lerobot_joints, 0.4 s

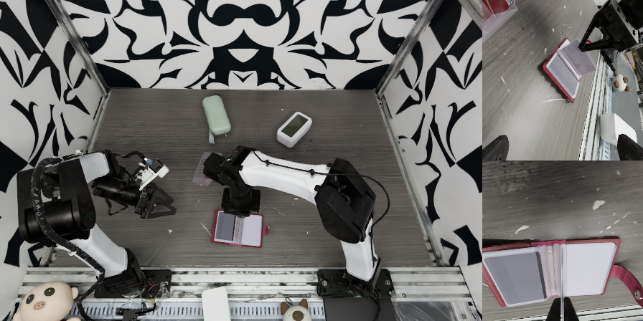R joints 57 117 91 -70 -5 63, 182 7 66, -14 -4 -99, -10 -99 6, 2. L joints 17 99 49 -75 54 77, 197 215 98, -11 -88 -46, -62 -30 72, 90. Camera -93 18 839, 51 -1 -86, 0 -100 1
{"right_j1.pos": 57.1, "right_j2.pos": 117.3, "right_j3.pos": 90.9, "right_j4.pos": -70.2, "right_j5.pos": -4.7, "right_j6.pos": 62.9, "right_grip.pos": 2, "left_j1.pos": 17.3, "left_j2.pos": 98.9, "left_j3.pos": 49.3, "left_j4.pos": -74.6, "left_j5.pos": 54.1, "left_j6.pos": 77.4, "left_grip.pos": 99}

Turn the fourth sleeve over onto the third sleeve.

{"right_j1.pos": 57.0, "right_j2.pos": 117.8, "right_j3.pos": 90.5, "right_j4.pos": -69.8, "right_j5.pos": -3.8, "right_j6.pos": 63.9, "right_grip.pos": 0, "left_j1.pos": 17.3, "left_j2.pos": 98.5, "left_j3.pos": 49.1, "left_j4.pos": -74.6, "left_j5.pos": 54.1, "left_j6.pos": 77.2, "left_grip.pos": 100}
